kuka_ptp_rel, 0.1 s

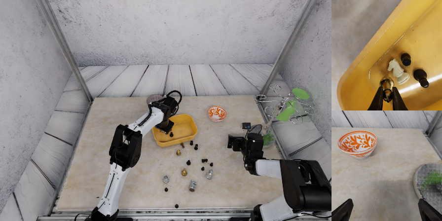R joints -1 89 25 34 3 -1, 392 -319 81, 88 -7 -48, -5 -100 5, 96. L joints -29 135 116 -56 -9 5, 468 81 54, 30 4 -95, -50 -84 -19, 12. Camera -122 55 887, 66 1 -76, 0 -100 -1

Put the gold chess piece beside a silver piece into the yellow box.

L: PTP_REL {A1 0.01, A2 -0.04, A3 -0.14, A4 0.12, A5 0.00, A6 0.01}
L: GRIP(0.0)
